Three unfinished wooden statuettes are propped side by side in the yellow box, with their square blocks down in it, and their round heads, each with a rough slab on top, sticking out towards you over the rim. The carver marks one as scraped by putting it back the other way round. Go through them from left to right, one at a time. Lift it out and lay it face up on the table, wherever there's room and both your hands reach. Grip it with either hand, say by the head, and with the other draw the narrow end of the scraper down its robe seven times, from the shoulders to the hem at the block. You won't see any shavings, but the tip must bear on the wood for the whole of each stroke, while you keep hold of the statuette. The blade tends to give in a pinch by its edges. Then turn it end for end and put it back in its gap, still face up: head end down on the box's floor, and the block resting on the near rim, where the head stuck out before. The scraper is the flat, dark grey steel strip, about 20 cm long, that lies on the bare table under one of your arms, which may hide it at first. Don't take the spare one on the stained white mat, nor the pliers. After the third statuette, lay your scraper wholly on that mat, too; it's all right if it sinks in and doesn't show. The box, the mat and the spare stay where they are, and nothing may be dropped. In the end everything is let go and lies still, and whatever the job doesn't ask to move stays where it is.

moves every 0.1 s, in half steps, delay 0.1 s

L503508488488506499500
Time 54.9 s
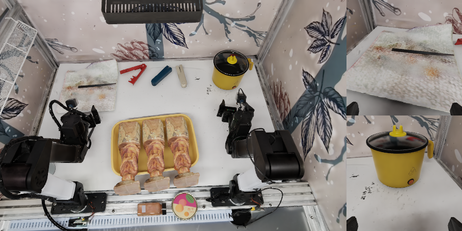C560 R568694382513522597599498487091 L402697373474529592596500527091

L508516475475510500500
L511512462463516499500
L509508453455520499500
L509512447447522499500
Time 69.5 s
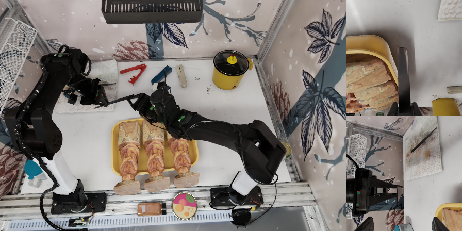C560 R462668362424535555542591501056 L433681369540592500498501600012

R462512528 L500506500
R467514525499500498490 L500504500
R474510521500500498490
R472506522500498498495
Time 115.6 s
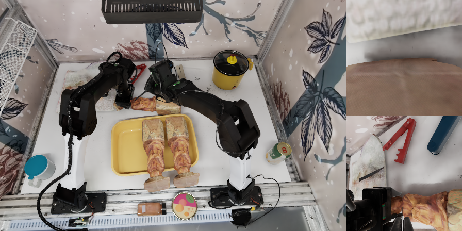C560 R477682393454565561579561494001 L446717393500600508508492599053

R579500488499496494499
R577502488499496496499
R578508486497496495499
R576514483497496495499
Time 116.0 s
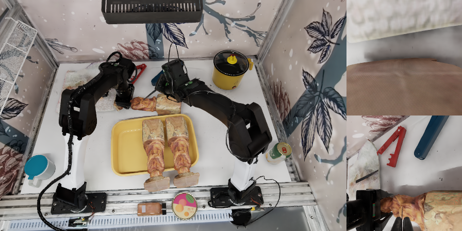C560 R488680393455565561579560494001 L446717393500600508508492599053

R573510481496496493499
R569506478494496492499
R546480480494498492500
R527456484494502492499
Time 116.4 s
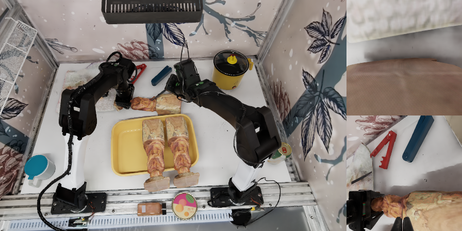C560 R497680393456566561580560493001 L446717393500600508508492599053

R499458487495500495499
R483462494
R475480494
R471496493499498498500
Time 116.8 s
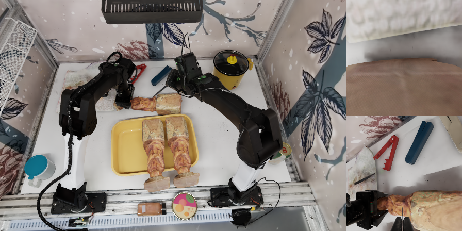C560 R497673393457567561581559492001 L446717393500600508508492599053

R476506498
R484506500
R487500503
R487496503500500500499
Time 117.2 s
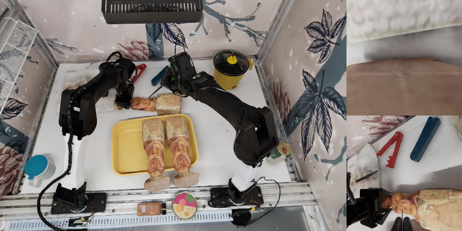C560 R492672392457568560581558493001 L446717393500600508508492599053

R485496503
R485498501
R490502500
R496502499
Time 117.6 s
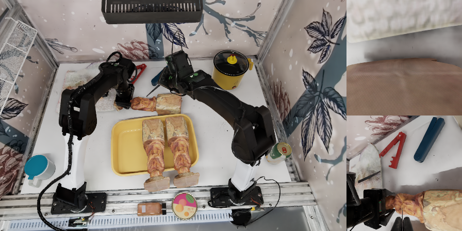C560 R490671393457567560581558493001 L446717393500600508508492599053

hold
hold
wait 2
R470510503502500500500
R443516507
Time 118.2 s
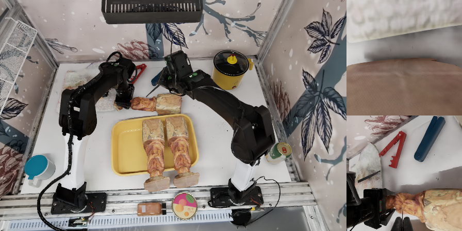C560 R490671393457567560581558493001 L446717393500600508508492599053

R443516507501502502500
R434512509
R435506515505506505500
R446496518507506506500
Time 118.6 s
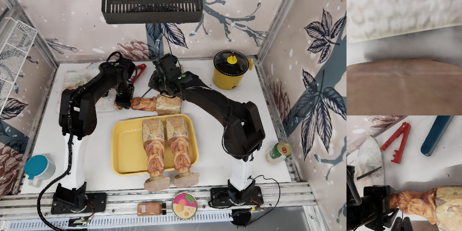C560 R480675392457569559582557493001 L446717393500600508508492599053

R458512512507502506499
R473524510505500503500
R493532511505500503499
R507546504
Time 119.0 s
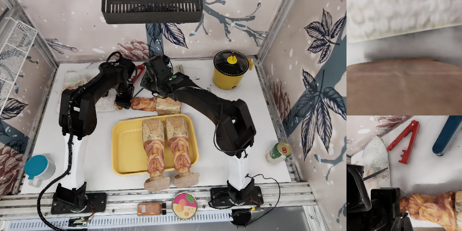C560 R473677394456567560581559494001 L446717393500600508508492599053

R523540497500498500500
R534522496
R549506491
R566502489
